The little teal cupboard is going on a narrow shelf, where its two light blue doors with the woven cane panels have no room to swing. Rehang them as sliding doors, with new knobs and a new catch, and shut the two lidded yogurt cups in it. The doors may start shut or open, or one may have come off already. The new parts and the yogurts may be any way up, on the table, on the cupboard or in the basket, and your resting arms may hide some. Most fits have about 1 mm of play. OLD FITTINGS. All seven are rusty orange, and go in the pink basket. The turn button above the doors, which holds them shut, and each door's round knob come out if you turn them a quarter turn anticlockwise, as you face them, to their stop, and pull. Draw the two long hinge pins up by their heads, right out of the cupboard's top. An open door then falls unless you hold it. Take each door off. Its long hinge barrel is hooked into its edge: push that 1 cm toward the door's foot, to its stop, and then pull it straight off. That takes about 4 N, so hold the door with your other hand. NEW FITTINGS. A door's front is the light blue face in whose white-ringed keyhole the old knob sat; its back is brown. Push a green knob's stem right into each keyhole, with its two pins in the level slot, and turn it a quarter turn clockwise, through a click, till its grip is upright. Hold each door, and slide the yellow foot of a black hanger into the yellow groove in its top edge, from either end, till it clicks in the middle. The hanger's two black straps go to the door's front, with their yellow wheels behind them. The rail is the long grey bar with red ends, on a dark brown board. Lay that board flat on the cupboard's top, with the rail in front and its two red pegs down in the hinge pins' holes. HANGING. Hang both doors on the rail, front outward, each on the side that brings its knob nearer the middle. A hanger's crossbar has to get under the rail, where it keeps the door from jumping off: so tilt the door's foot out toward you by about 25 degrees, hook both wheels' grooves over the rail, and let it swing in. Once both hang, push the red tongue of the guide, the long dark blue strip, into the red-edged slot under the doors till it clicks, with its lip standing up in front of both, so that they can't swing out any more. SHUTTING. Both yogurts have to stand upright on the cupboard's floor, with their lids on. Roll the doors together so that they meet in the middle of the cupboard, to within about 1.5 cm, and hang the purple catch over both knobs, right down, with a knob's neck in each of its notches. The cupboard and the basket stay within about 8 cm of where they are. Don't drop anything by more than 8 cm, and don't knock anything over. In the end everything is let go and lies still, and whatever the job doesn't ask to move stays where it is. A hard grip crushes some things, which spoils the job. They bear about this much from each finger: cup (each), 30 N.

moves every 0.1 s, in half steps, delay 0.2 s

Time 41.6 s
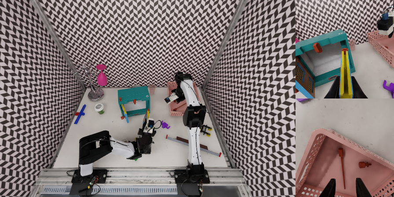C550 R548690398495600505453493588033 L493677353503503600596527496014

R446482449477546525500 L491476447500518543490
R443470452480546525500 L490478448498518544490
R440466448477546525500 L490482448498516544490
R437470451475546526500 L490486448496516545490
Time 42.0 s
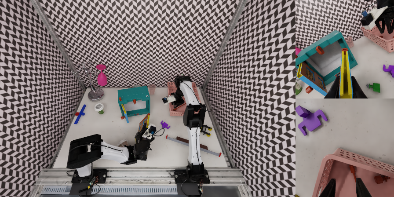C550 R542694391484598493473503596033 L492676344512506599587547487014

R437474448471546525500 L487486448498516547490
R439478447469546522500 L484488448498516547490
R439474450469544522500 L481488447498516547490
R439472450467544520500 L480488449498514547490
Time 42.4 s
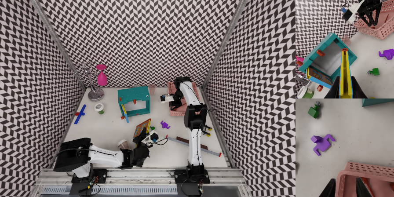C550 R536692384471595487494512599033 L492676335520511597573565477014

R439472450464544520500 L482486452498514541490
R440472451464542520500 L484482453500512537490
R440472451463542518500 L488476471501506523490
R442472450460540518500 L492472488502502509490
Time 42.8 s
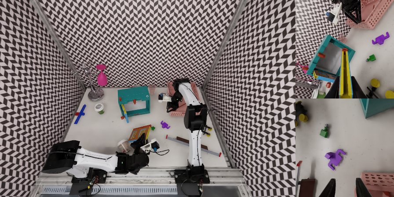C550 R529690378460589481513527596033 L490676326527519595552579470014

R441470453459540517500 L494468500
R441470453459540517500 L495464504502496493490
R443470452456538514500 L497464503502496490490
R443468452456538514500 L498462504501496489490
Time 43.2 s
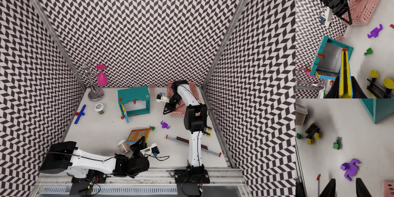C550 R522689372449582474528544585033 L489678323528522593542585467014

R442468457456536514500 L500464503502496487490
R444468456455536512500 L500474503502496490490
R444470459455536512500 L497488503502496496490
R445470457454534511500 L497496503
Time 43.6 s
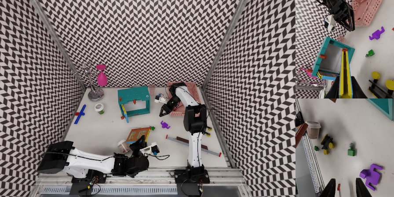C550 R515687366440574468539562568033 L489674323528521594545583468014

R445470460454534511500 L497498503
R445470466457532511500
R445470466455530509500
R446470467455530509500
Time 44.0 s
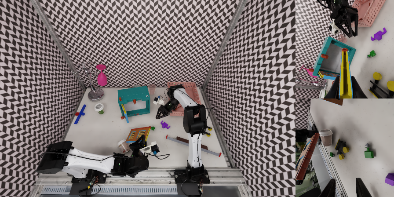C550 R509686360433564462547576545033 L489673323528520594546583469014

R446470467454528508500
R447470466452528509500
R447470469451528508500
R449472468453526506500
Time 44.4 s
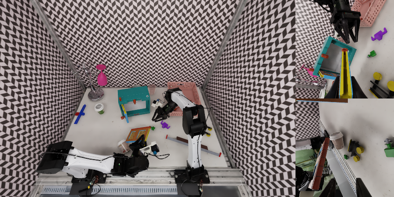C550 R503684354426553458550584520033 L489673323527520594546583469014

R460474481467518507500
R464474483470516508500
R467474486471516506500
R467478480470514505500
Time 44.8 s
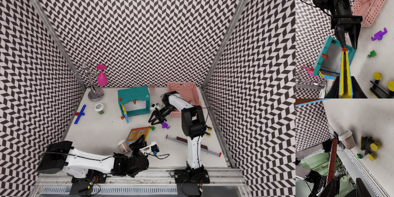C550 R497683349421543456550586496033 L489673323527520594546583469014

R471478485478510505500
R474480488483508504500
R478482487485506505500
R479484484483506504500
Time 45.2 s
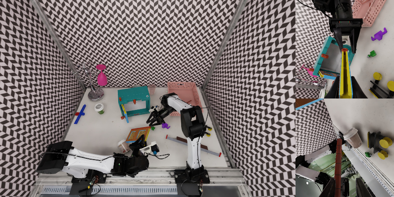C550 R494682347418537456549585481033 L489673323527520594546583469014

R477484483483506504500
R479484484485506505500
R482484489491504505500
R486482496497502505500
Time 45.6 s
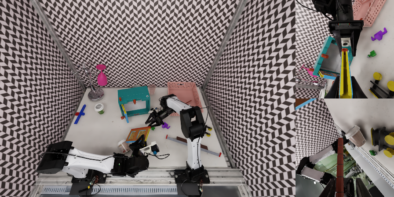C550 R492682345417534455549583472033 L489673323527520594546583469014

R489484499
R490486498
R490486498
R490486498
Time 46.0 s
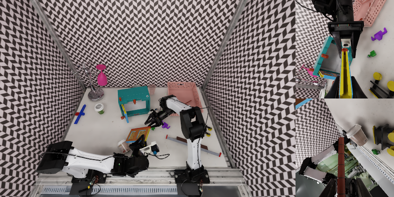C550 R491681344417533456548582469033 L489673323527520594546583469014

R493488498
R494490500
R496492501
R498496501
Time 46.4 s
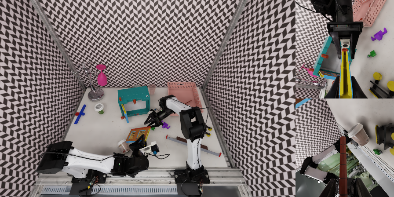C550 R490680344416531455547583469033 L489673323527520594546583469014

hold
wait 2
R490502501
R480504498
R474506494
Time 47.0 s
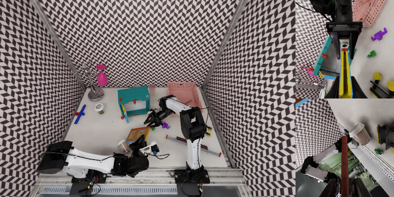C550 R490680344416531456547583469033 L489673323527520594546583469014

R472510492
R478514490
R488516495
R489516493
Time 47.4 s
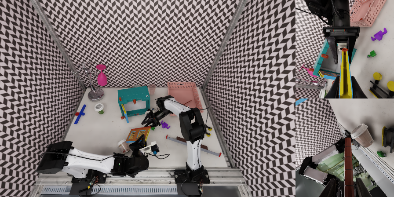C550 R486679343416531455546584471033 L489673323527520594546583469014

R491514492
R488516486
R488514486
R491514489
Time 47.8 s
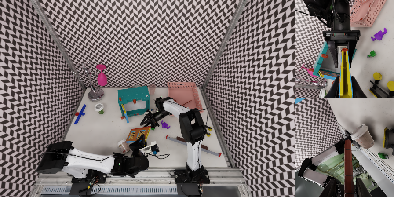C550 R484680342416531456547584471033 L489673323527520594546583469014

R495512494
R499512496
R500510497
R502510496
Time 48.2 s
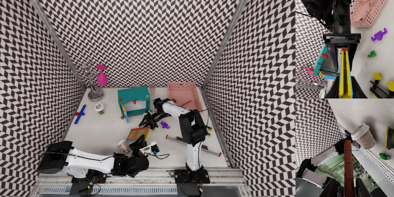C550 R482681340416531456547584471033 L489673323527520594546583469014

R502510496
R502510496
R502508496
R502506496
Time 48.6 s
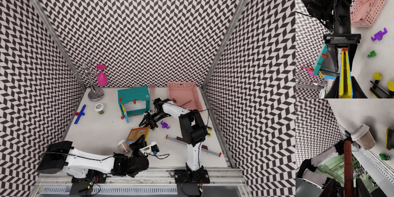C550 R482681340416531456546583470033 L489673323527520594546583469014

R502504499
hold
hold
hold
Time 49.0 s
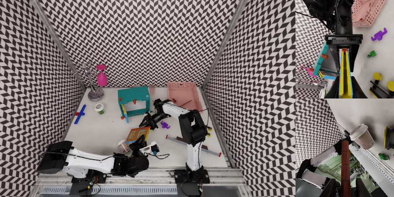C550 R482682340416531456547583469033 L489673323527520594546583469014

R500500500500500500495
R500500500500500500495
R500500500500500500494
R500500500500500500494
R500500500500500500494
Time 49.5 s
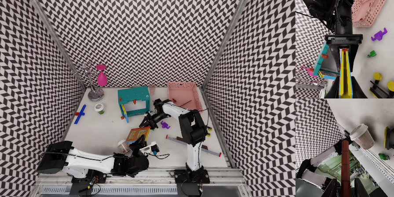C550 R482682340416531456547583469028 L489673323527520594546583469014

R500500500500500500494
R500500500500500500494
R500500500500500500494
R500500500500500500494
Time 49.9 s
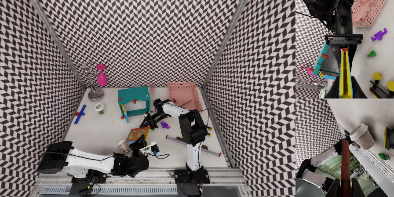C550 R482682340416531456547583469019 L489673323527520594546583469014

R500500500500500500494
R500500500500500500495
R500500500500500500495
R500500500500500500495
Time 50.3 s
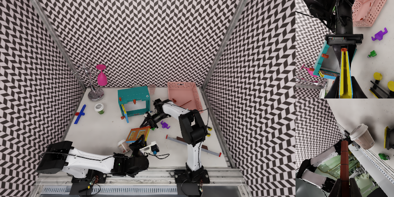C550 R482682340416531456547583469014 L489673323527520594546583469014

R500500500500500500507
hold
hold
hold
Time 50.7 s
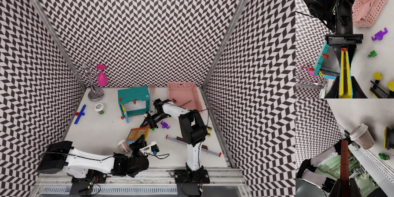C550 R482682340416531456547583469014 L489673323527520594546583469014

R496506501503498500500 L515490495499504493490
R491514502504498499500 L528480489495508485490
R490518503506496498500 L536472487496512480490
R487522506509496498500 L545464482495514475490
R485524507509496498500 L550458481494516471490
R484526509510496497500 L554452477492518470490
R485528505507496496500 L554456480494516471490
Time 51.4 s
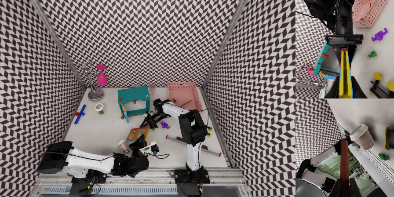C550 R482682340416531456547583470014 L489673323527520594547583469014

R488528505506498495500 L551460480494516474490
R490524503505498496500 L545466482495514478490
R490518503 L541470486494512481490
R490516503 L539472487496510483490
